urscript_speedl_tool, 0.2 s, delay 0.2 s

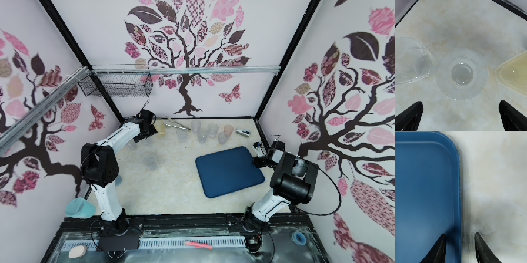R 375 780 394, -12 91 40, 97 1 26, 36. L -347 672 532, -34 84 42, 80 2 60, 90. Camera 800, 0 77 64, 100 0 0

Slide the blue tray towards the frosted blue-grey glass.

speedl(in_tool([0.007, 0.006, -0.003, 0.01, 0.05, 0.01]), a=5) # right
rq_move(255) # right
speedl(in_tool([-0.002, -0.003, 0.109, 0.02, -0.01, 0.00]), a=5) # left
rq_move(0) # left
